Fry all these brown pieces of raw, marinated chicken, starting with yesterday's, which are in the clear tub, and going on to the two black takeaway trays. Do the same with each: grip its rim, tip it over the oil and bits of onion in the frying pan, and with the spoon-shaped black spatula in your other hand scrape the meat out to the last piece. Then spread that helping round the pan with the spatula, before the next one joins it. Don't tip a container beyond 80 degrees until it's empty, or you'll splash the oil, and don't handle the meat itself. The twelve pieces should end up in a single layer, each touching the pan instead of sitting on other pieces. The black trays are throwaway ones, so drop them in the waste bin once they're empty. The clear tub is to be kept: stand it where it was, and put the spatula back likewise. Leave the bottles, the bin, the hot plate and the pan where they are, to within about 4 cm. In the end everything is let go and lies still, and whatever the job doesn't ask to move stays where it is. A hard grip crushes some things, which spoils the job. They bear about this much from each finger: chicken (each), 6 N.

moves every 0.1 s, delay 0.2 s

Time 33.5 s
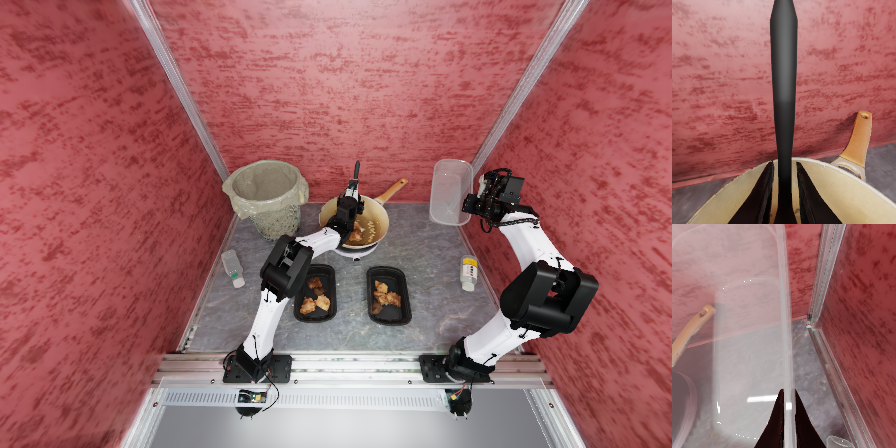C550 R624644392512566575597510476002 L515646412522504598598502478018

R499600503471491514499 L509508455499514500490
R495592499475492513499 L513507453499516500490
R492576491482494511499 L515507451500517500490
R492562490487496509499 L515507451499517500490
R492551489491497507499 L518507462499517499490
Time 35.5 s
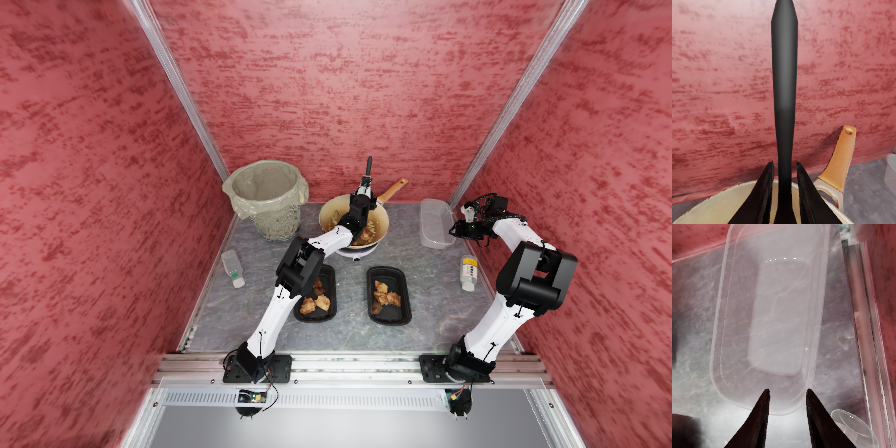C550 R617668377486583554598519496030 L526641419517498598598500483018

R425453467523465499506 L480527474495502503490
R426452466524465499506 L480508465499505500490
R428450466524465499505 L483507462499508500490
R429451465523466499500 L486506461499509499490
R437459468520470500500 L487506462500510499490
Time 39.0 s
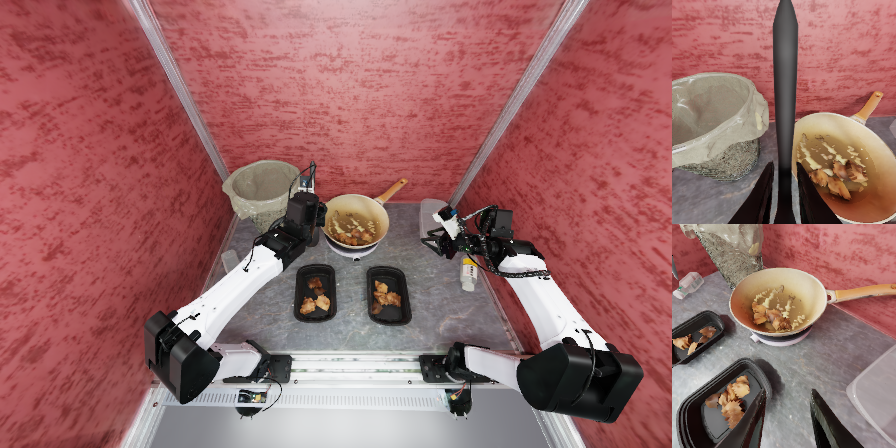C550 R569638351441555559572501570037 L476618371504534594600502495018

hold
hold
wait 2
R494497508501500504500 L508502502501504495490
R487495515502500508500 L515504504502508489490
R474490525503499516500 L527505506503515480490
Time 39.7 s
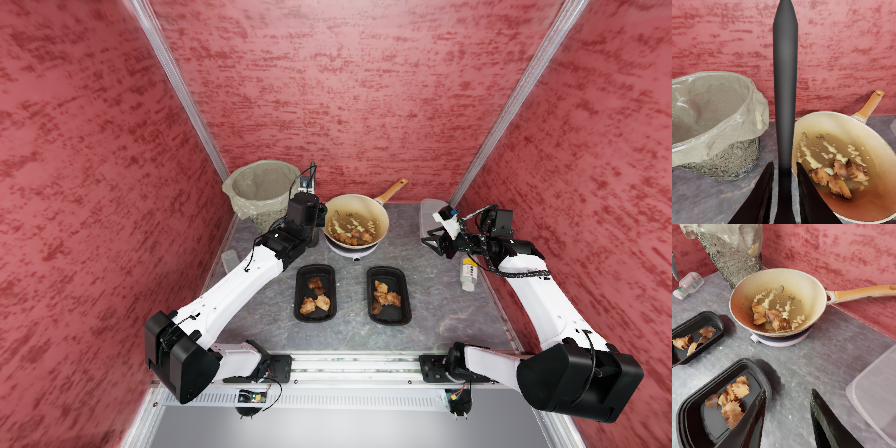C550 R569638352441554560572501570037 L476618371505534594600502495018

R465486531503499522500 L535502507505520472490
R458485530502497527500 L541495504506524468490
R455485526501495529500 L544491500507527466490
R454485519499493529500 L544486494507529466490
R453483514498491529500 L542484489507531467490
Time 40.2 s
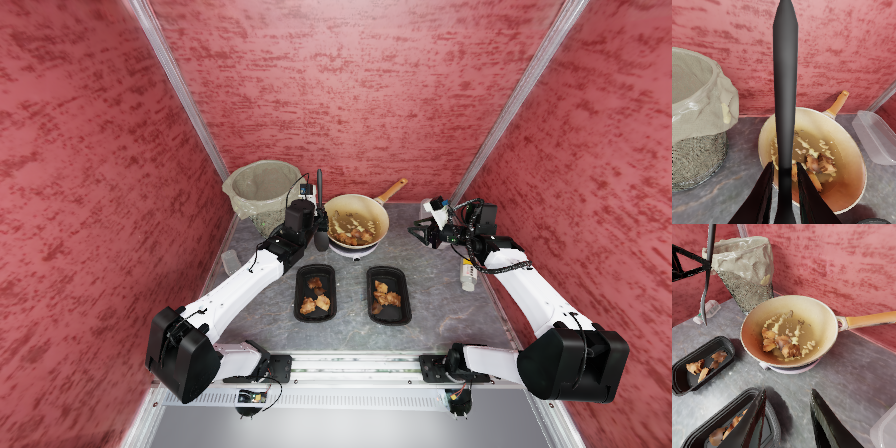C550 R555633361428538558566514574037 L485626372531531590594475476018

R453482505497488528505 L538483482507532469490
R453482498496486527505 L535482476507533471490
R454484490494484525500 L531483468506535474490
R455485484493483524500 L527482463507536476490
R457488477492481522500 L522485456506536479490
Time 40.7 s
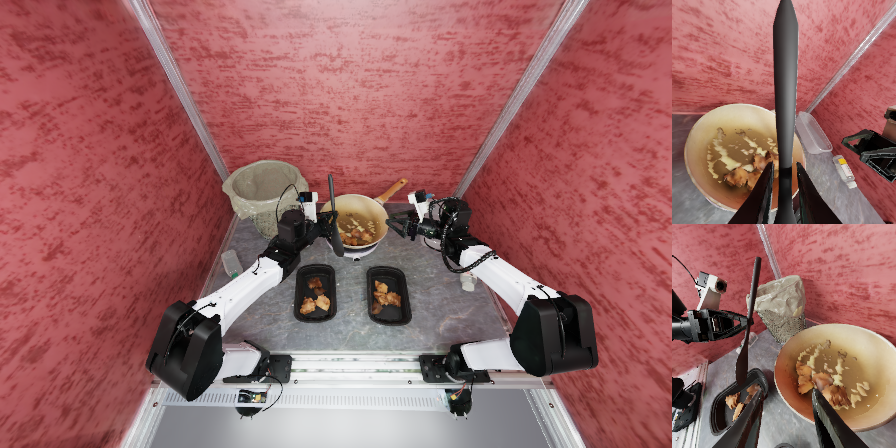C550 R535628363411514543545536582041 L496627366566513574567446449018

R459491471491480520500 L518487451506537482490
R462493465490478517500 L513491445506537486490
R465494460490478515500 L508494441506537488490
R472497461491480512500 L504499443506534492490
R478500463491482509500 L501501447506531495490
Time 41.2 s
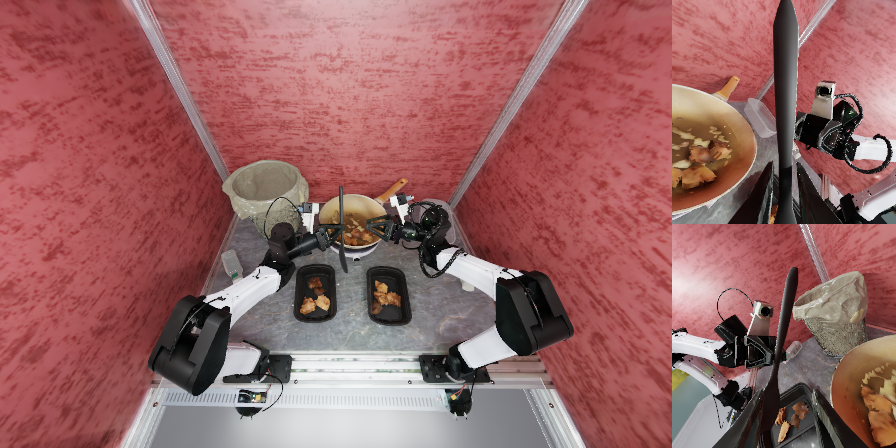C550 R516624352401495515510552585041 L500627350591496542529435430018

R487502472493487507500 L500500459506524497490
R493503479494491505500 L499500468505518498490
R499504489495496503500 L499500481504512499490
R501505495495499502500 L500501489502507500490
R502506499496501501500 L500501496501504500490
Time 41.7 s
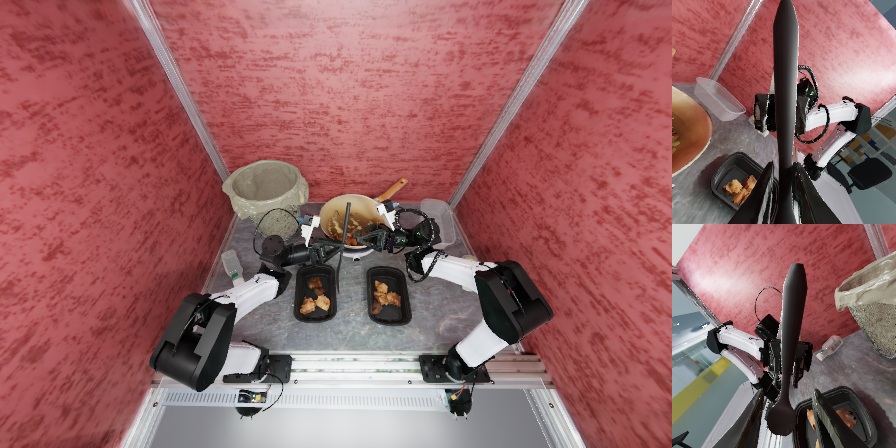C550 R509623340401488494488557581041 L500628335598490514505437422018

R502508502495502500500 L500502499
R501510503495503500500
R501509503495503500500 L500502502
R501508504496503500500 L500503502
R501504505497503501500 L500501502
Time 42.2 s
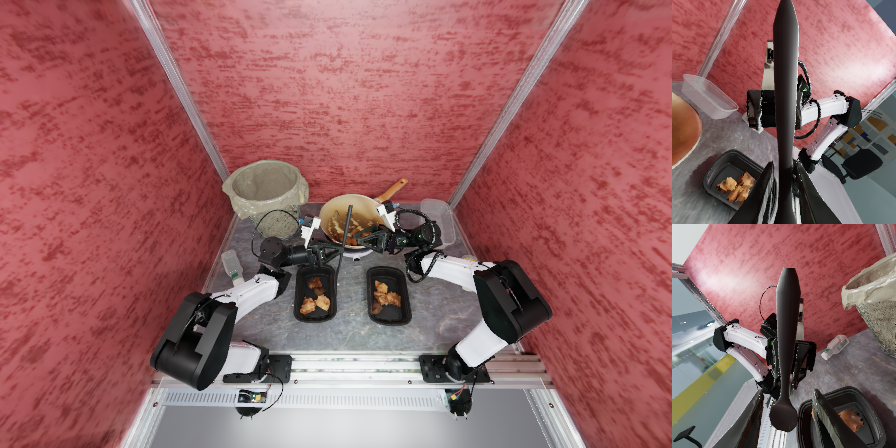C550 R510624339401488493487558580041 L500628333599489511502438422018

R500501505498503501500
R500500504
R501499502
hold
hold
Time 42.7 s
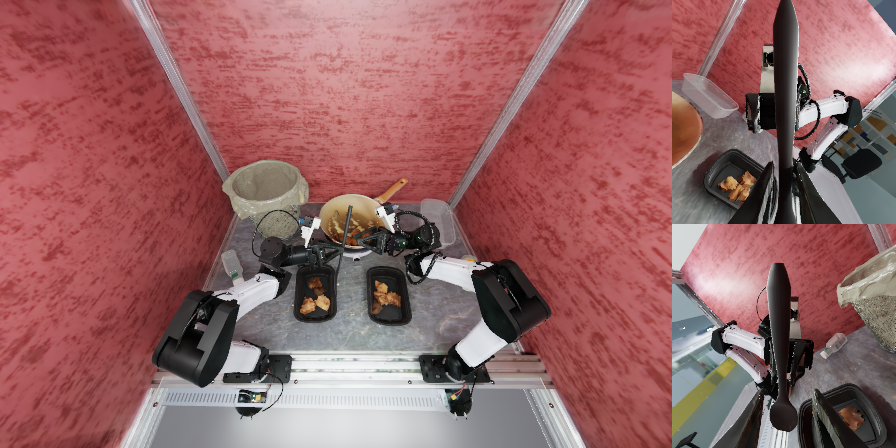C550 R510625340401487496489560579041 L500628334599489511502438422018

hold
hold
R491499494499503497500
R484499490498506495500
R484498489499505495500
R484496492501505496500
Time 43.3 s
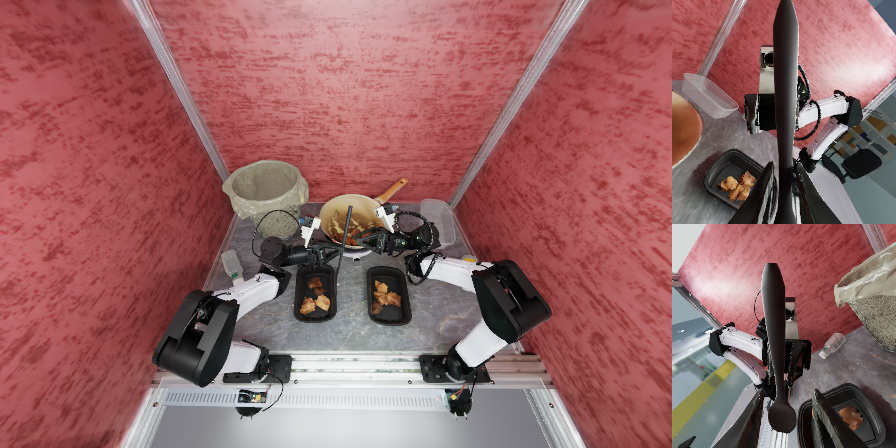C550 R508626339401489498491563577041 L500628334599490511502438422018

R486500498500505496500
R485501500499505496500
R489496497501503497500
R491490498503502499495
R492486499505501501495
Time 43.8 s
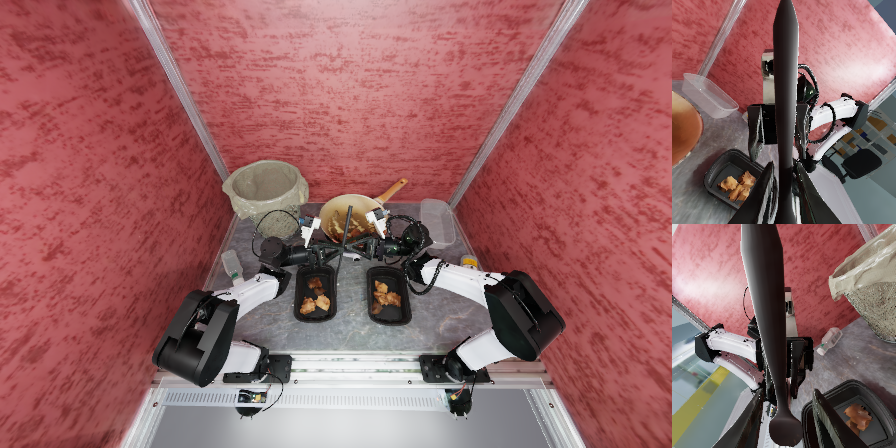C550 R502628337400495503499566575041 L500628334599490511502438422018

R491484498506500502500
R489483498506499502500
R487483497506498502500 L502500498
R487484496506498501500 L501500498
R489487495505497501500 L502500498
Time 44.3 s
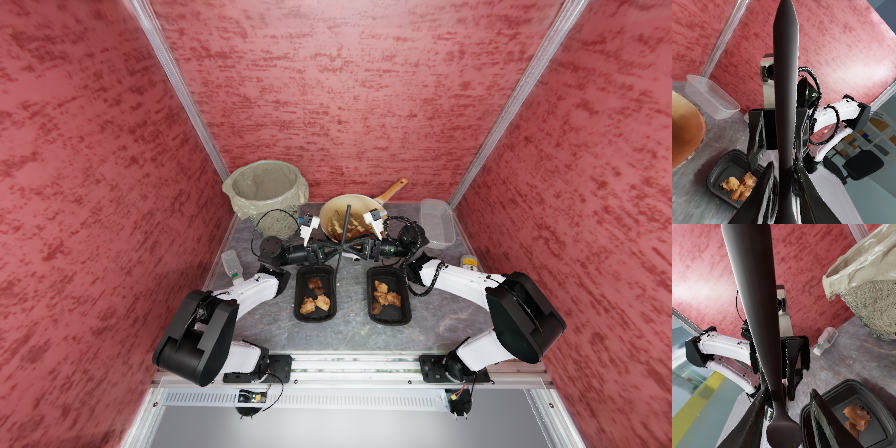C550 R500628338400495507502566575037 L499628335599489512503438422018

R489489494504497501500 L502501498
R490489493504496501500 L503501497
R490489493504496501500 L503501497
R490489493504496501500 L503501497
R490490493504496501500 L503501497
